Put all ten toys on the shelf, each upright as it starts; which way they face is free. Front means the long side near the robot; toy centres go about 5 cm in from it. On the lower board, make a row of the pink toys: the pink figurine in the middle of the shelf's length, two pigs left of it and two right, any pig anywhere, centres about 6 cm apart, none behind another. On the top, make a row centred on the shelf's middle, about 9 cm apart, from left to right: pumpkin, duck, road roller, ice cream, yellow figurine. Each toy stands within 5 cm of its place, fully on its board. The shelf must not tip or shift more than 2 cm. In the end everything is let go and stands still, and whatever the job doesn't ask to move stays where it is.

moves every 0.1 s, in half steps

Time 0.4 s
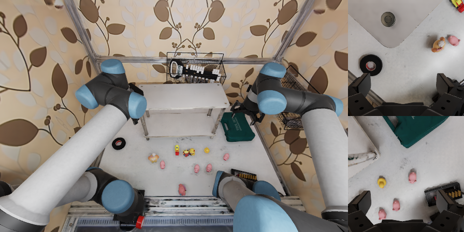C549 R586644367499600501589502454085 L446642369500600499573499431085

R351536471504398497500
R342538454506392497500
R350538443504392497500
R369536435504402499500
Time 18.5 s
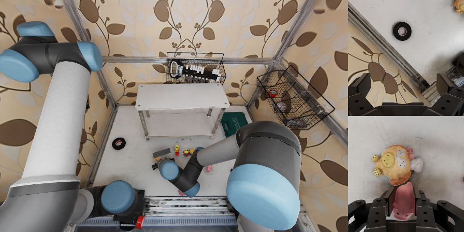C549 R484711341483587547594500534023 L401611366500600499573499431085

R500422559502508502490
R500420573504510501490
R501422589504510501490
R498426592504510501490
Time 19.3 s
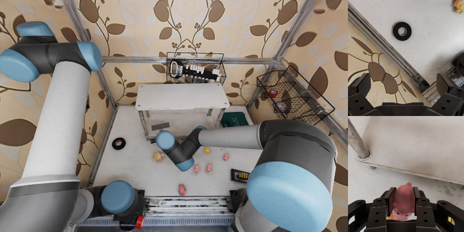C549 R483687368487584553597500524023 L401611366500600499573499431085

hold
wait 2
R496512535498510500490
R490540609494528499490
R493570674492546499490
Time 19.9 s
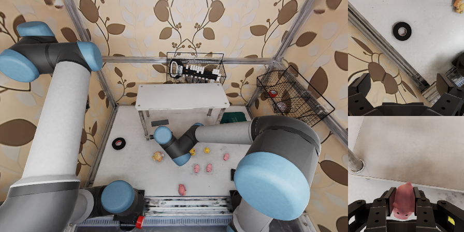C549 R482690379492585552599500514023 L401611366500600499573499431085

R502572662491542497490
R507544586496524499490
R504516524498506498490
R502504498
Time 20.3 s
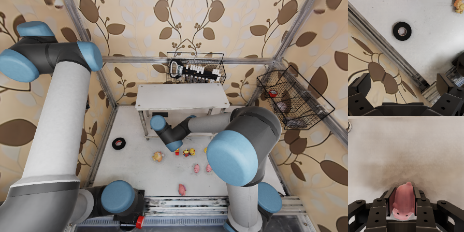C549 R482697395500587550600500500023 L401611366500600499573499431085

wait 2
R500504500
R500506500
R500508500
R500506500
R500506500
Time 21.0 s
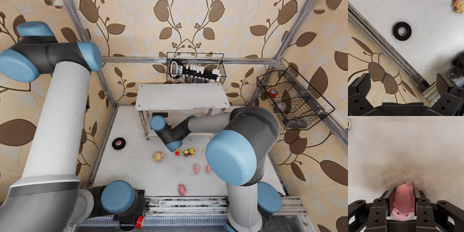C549 R482698395500587550600500500023 L401611366500600499573499431085

R500506498
R502506498
R502506498
R500506500
R500508500
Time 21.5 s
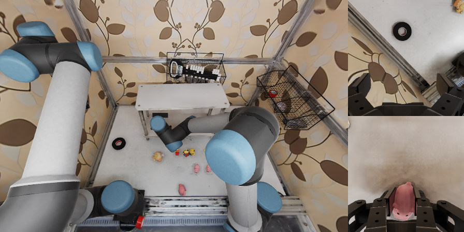C549 R482699395500587550600500500023 L401611366500600499573499431085

R500508500
R500506500
R500506500
R500506500
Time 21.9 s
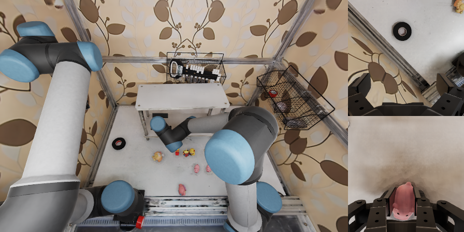C549 R482699395500587550600500500023 L401611366500600499573499431085

R500506500
R500500500
hold
R500498500
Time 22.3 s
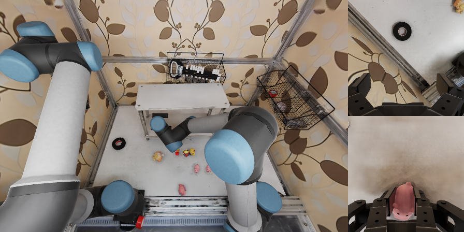C549 R482699395500587550600500500023 L401611366500600499573499431085

hold
hold
R500498500500500500540
R500498500500500500540
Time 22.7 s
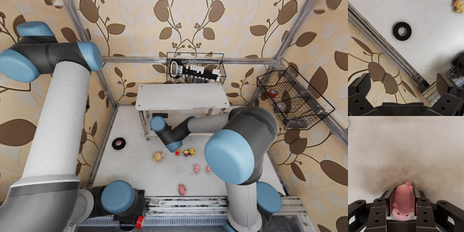C549 R482699395501587550600500500028 L401611366500600499573499431085

R499496496500500500540
R500492490500500502540
R500478476502500502540
R501466461506500501528
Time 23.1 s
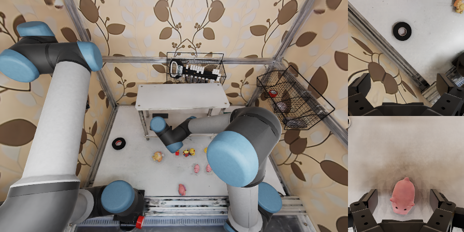C549 R482697392500586551600500500074 L401611366500600499573499431085

R503448445510498500517
R507440434514498500505
R516434440514496500500
R522438454514498500500
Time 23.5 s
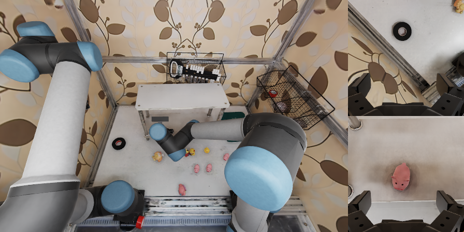C549 R484687382500582557600500501085 L401611366500600499573499431085

R518460477508498501500
R506482489
hold
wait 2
R500504498498502502500
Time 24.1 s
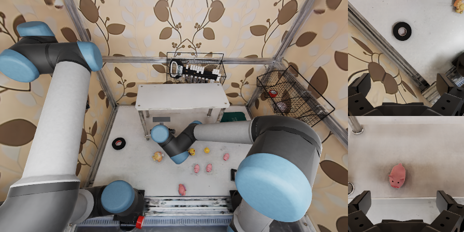C549 R486683380499580559600500502085 L401611366500600499573499431085

R499516496493504507500
R500536490482508513500
R501554484471514519500
R500566476461520523500
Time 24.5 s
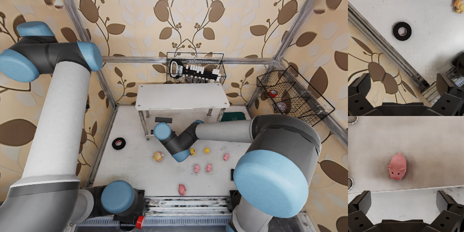C549 R485690378495587549599509495085 L401611366500600499573499431085

R500572467456526528500
R499576458448532529500
R499572449443538532500
R497562446439542533500
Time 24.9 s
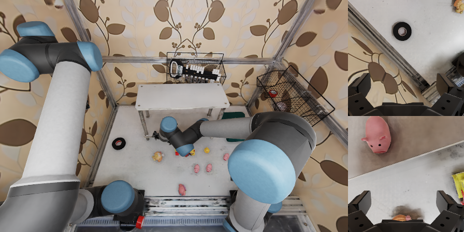C549 R485702370484596521593522469085 L401611366500600499573499431085

R494548444437544533500
R491534447434546532500
R489520449436548529500
R488508455437548525500
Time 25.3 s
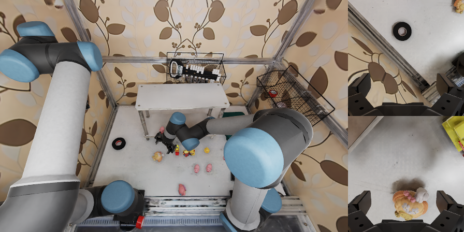C549 R483707360465593489574520435085 L401611366500600499573499431085

R487498462443544522500
R487492472448538519500
R488488480456532516500
R492490487466524512500
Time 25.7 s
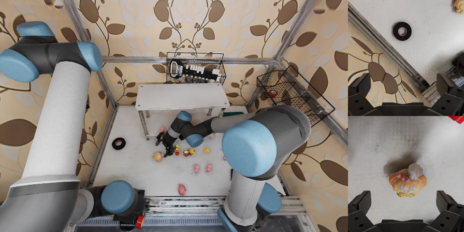C549 R480705355450582472555504416085 L401611366500600499573499431085

R497494492479516508500
R500500498490506504500
R502504500
R502504500
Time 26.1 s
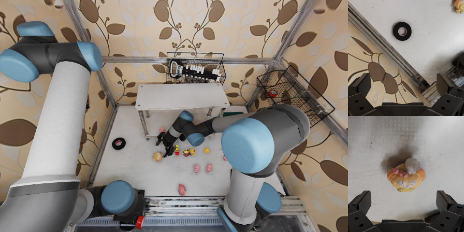C549 R480704355447579469551500414085 L401611366500600499573499431085

hold
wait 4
R500508498500504500500
R499516496500506500500
R499518496500506500500
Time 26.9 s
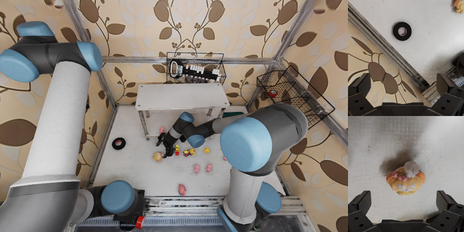C549 R480706355446579470549500413085 L401611366500600499573499431085

R499516496500504500500
R499514496
R497514496500504500500
R497510496
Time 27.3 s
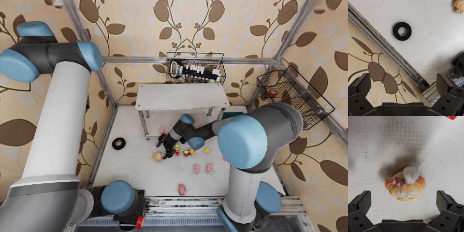C549 R480709354445579471546500411085 L401611366500600499573499431085

R495510497
R495510495
R495510495
R495508497
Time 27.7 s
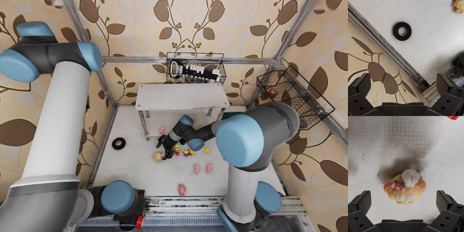C549 R480710354445579472546500411085 L401611366500600499573499431085

R495508497
R495506497
R498504498
R498504498
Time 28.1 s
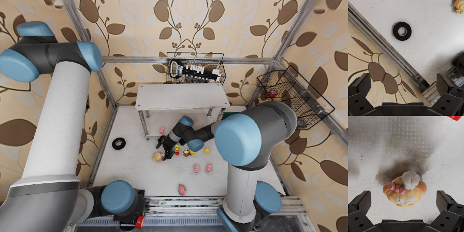C549 R479711354445579472546500411085 L401611366500600499573499431085

R498504498
R495504497
R495506497
R495506497
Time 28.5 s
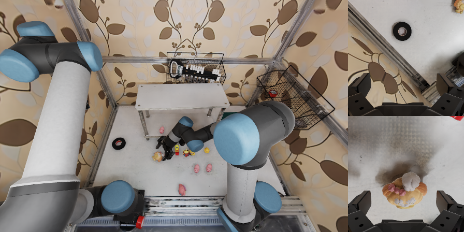C549 R479712353445579472546500411085 L401611366500600499573499431085

R498506498
R498504498
R497504496
R495504497
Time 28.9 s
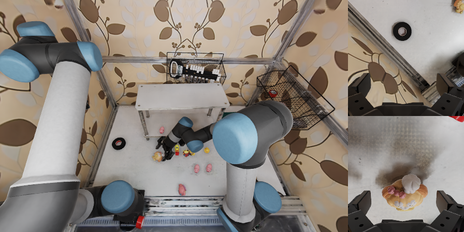C549 R479713353445579472546500411085 L401611366500600499573499431085

R495506497
R498504498
hold
hold
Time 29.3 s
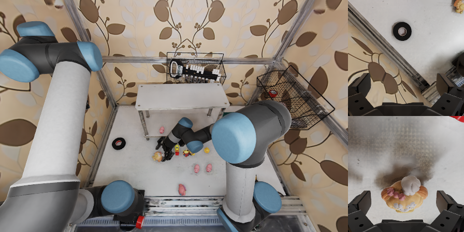C549 R478714353445579472546500411085 L401611366500600499573499431085

hold
hold
R498498500500500500460
R498498500500500500460
R498498500500500500460
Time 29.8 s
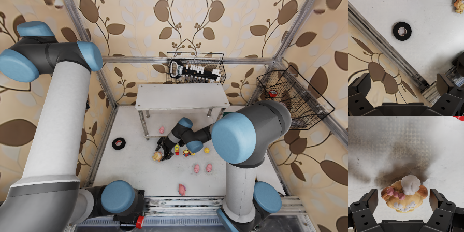C549 R478714353445579471546500411063 L401611366500600499573499431085

R500498500500500500460
R500498500500500500460
R500498500500500500460
R498488498500500500460
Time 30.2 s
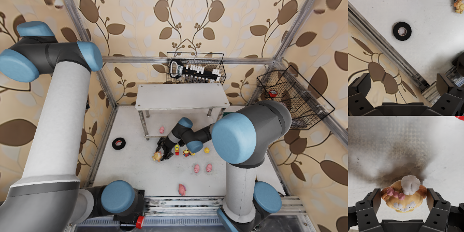C549 R478714353445579471546500411059 L401611366500600499573499431085

R495476497
R489450486505494493490
R488432476509490484490
R486406464514484477490
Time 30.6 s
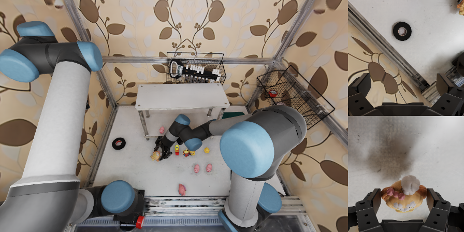C549 R476704350451583472550500413059 L401611366500600499573499431085

R487396460516482475490
R485386460516480475490
R488386464518480475490
R489384469518482477490
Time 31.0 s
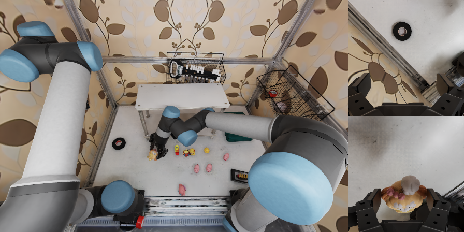C549 R474684342469592476560499420059 L401611366500600499573499431085

R491382473520480476490
R492382479521480478490
R495380481523480478490
R498380488523482478490
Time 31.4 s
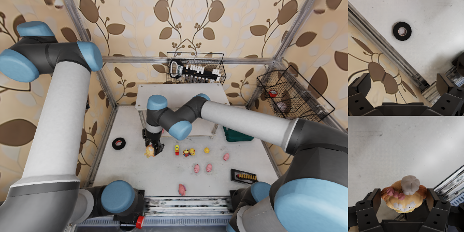C549 R473663338485598486570500428059 L401611366500600499573499431085

R501378492523480478490
R504380501523480480490
R505378507523480480490
R509380517525480481490
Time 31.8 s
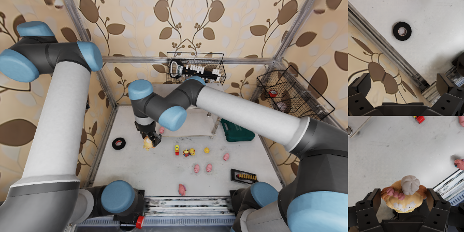C549 R474640338500600499578500437059 L401611366500600499573499431085

R510380523525480481490
R514386534526480483490
R515388542525480481490
R518402548524482484490
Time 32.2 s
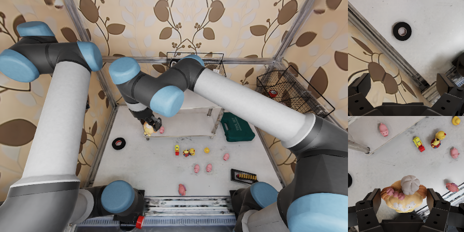C549 R476619345510598516585500448059 L401611366500600499573499431085

R518414548522484486490
R511452531513490494490
R505480515506496497490
hold
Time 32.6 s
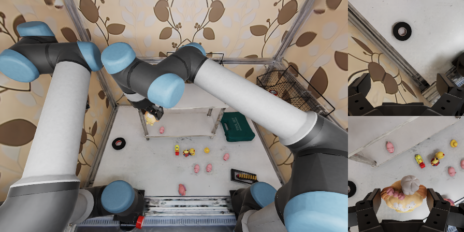C549 R478611349513596524588500453059 L401611366500600499573499431085

hold
hold
hold
R496504511502496500490
R484512539508486501490
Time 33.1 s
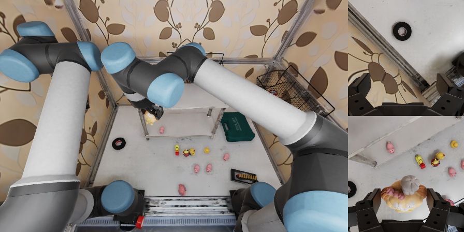C549 R477611351512596525589501454059 L401611366500600499573499431085

R470524576514474502490
R462532610520464501490
R462536630526458498490
R467536638529456493490
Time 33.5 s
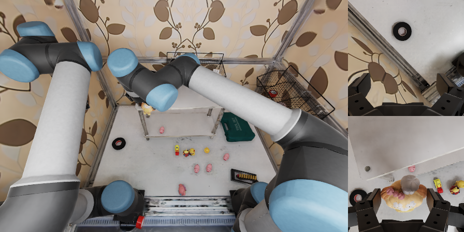C549 R471616370505591540597505476059 L401611366500600499573499431085

R476532632531458489490
R487526616528464487490
R495520590525474490490
R500516557515484493490
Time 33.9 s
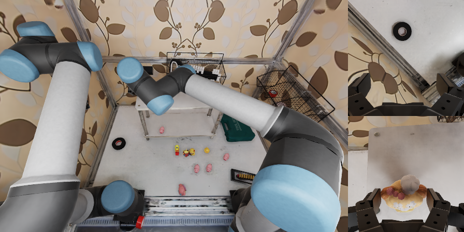C549 R468620390500583556600501498059 L401611366500600499573499431085

R500510524508494497490
R501506508
R502504502
R500504500
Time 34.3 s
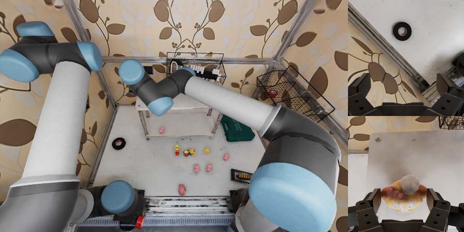C549 R468620392500582558600500499059 L401611366500600499573499431085

hold
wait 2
R500504500
R500506500
R500506500
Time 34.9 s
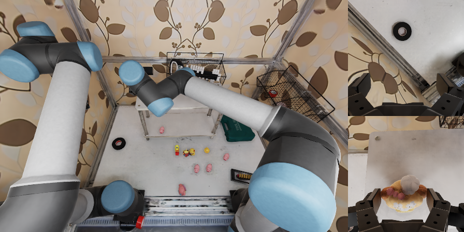C549 R468621392500582558600500499059 L401611366500600499573499431085

hold
R500504500
R500506500
R500506500
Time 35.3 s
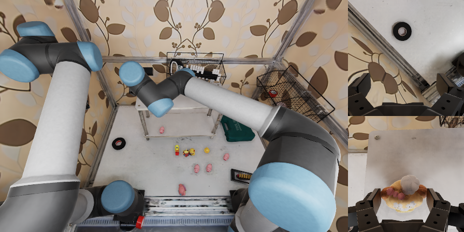C549 R468622392500582558600500499059 L401611366500600499573499431085

R500500500
hold
hold
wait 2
R500500500500500500526
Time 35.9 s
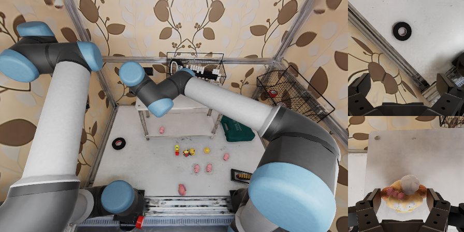C549 R468622392500582558600500499059 L401611366500600499573499431085

R500500500500500500526
R500496498500500500526
R499492496500500500519
R502476486502500500507
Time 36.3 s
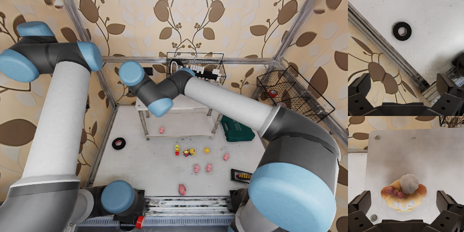C549 R468621392500582558600500499085 L401611366500600499573499431085

R504462479
R516448461506500501500
R524444451508498501500
R529446446510498500500
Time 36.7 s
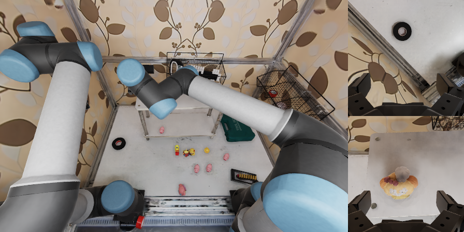C549 R471613385500580560600500500085 L401611366500600499573499431085

R528452451508498501500
R517470469
R507484485
R502496498
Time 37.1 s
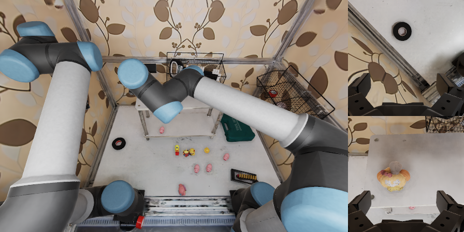C549 R474609380500578563600500500085 L401611366500600499573499431085

hold
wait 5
R503510495
R513542483496502501500
R528584465492502501500
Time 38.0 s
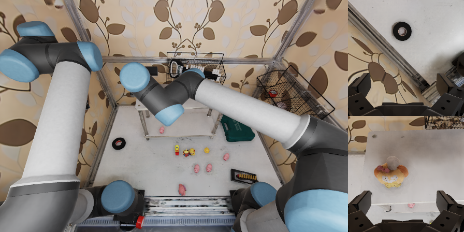C549 R475613378500579562600500500085 L401611366500600499573499431085

R544620448488504500500
R558644433486504500500
R568654423484504501500
R575654418486504502500
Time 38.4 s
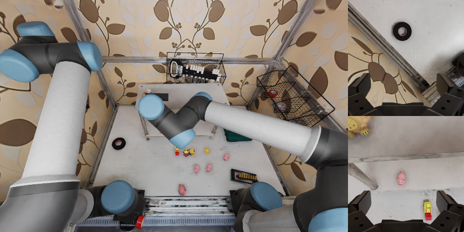C549 R486639365501584554600500498085 L401611366500600499573499431085

R574638422486504500500
R562610435490504500500
R539568457492502501500
R517530481
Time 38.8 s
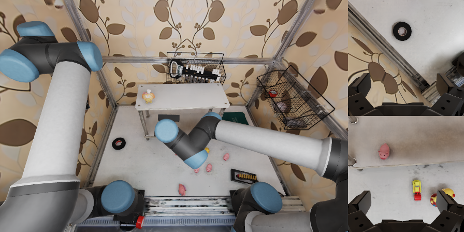C549 R497658355502587549600500496085 L401611366500600499573499431085

R503506495
hold
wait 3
R502526510493498497500
R509588529476496492500
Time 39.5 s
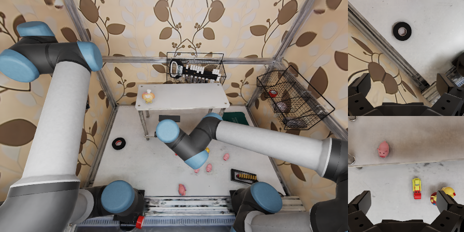C549 R497661355503589546600499496085 L401611366500600499573499431085

R523666551456492489500
R540718558440490494500
R553724550435490501500
R552690532443494508500
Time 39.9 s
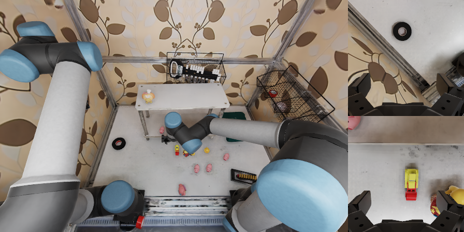C549 R504697364503599512600497503085 L401611366500600499573499431085

R537626516461496509500
R517558505483500505500
R504516501
hold
